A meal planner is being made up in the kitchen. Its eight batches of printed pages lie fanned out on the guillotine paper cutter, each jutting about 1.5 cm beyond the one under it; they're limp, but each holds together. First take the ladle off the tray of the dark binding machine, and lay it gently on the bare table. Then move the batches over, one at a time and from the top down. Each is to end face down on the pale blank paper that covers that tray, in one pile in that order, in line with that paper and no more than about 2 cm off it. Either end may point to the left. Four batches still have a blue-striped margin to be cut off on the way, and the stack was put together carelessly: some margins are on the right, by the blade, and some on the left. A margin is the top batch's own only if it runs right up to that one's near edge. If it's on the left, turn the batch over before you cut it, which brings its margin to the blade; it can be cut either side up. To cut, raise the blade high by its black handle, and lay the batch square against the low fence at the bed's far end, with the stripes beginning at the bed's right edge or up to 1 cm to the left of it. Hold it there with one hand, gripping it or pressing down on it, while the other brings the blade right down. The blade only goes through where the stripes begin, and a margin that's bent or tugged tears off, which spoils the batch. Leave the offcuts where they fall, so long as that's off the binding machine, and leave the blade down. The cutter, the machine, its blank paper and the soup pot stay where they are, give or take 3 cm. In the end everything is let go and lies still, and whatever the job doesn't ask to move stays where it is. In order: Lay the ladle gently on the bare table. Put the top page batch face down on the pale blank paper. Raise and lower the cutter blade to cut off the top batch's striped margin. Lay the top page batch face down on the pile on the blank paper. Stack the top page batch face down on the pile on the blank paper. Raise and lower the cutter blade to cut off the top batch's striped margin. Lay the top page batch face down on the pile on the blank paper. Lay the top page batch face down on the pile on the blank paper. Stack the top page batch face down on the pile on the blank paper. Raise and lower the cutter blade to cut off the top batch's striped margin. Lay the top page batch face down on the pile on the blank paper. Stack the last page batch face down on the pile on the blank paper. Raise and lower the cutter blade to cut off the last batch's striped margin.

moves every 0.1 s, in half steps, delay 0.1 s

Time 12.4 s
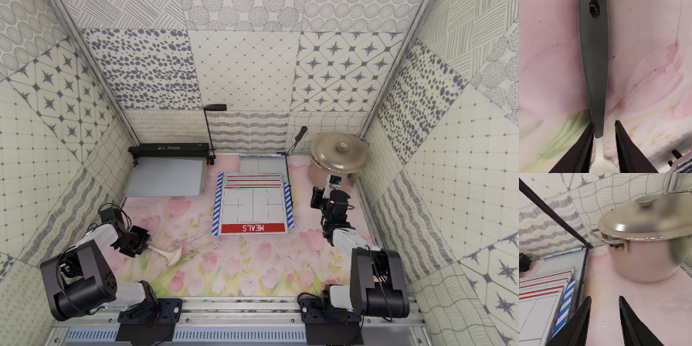C550 R565683384495536593595530494039 L390719337512596524532473591030

R485426493485492560500 L514386509521496496516
R486422491485492560500 L530374531538492494509
R484418490485492560500 L549384537546488487500
R482420490483492560500 L570412537544488483500
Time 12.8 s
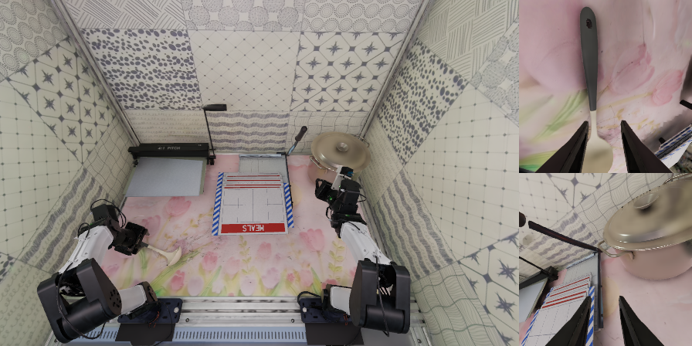C550 R565671385483537591584554493039 L392705339511592537529462588045

R482422488484492558500 L584430540545486481500
R482440488486492546500 L567452532536488483500
R484444487485494544500 L564454538540484486500
R486440489485494544500 L564448544543482489500
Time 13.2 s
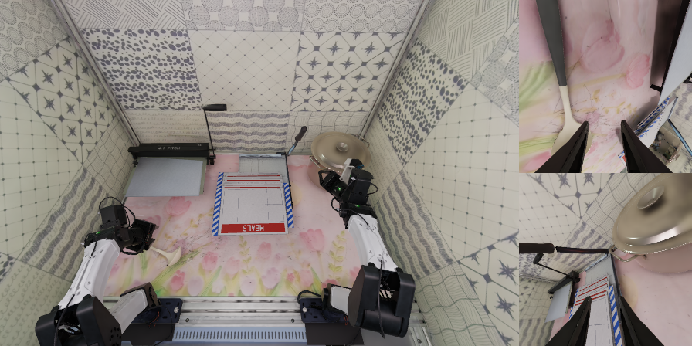C550 R564662385473538588569572490039 L404700343516584552521446582045

R489438492487494540500 L560450543543484491500
R489436496486494540500 L556448543545480491500
R486442497481494543500 L556450543549474492500
R488450498482494539500 L551452537544476493500
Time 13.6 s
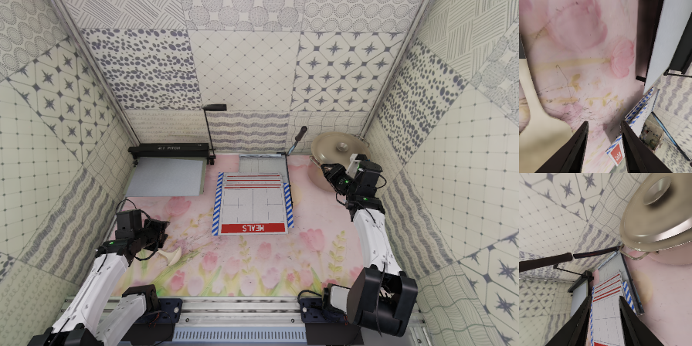C550 R564653385465537586555583487039 L417698345518575564517434573045

R488446498482494539500 L553448531549474492500
R488446498479494541500 L551444529553470493500
R488448499480494539500 L551448521551474492500
R488448498480494539500 L549444512551472490500
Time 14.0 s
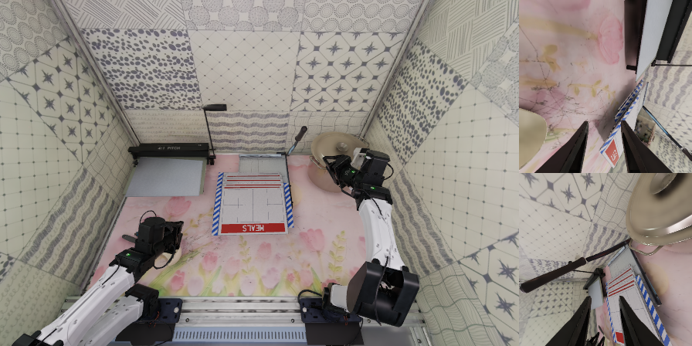C550 R563644387458537583540590481039 L432699345518564575517423561045

R486452497478494538500 L543440509554468487500
R486452497478494538500 L551442500554470487500
R486452499478494536500 L552440497554470487500
R486456497476494536500 L550440494552468486500
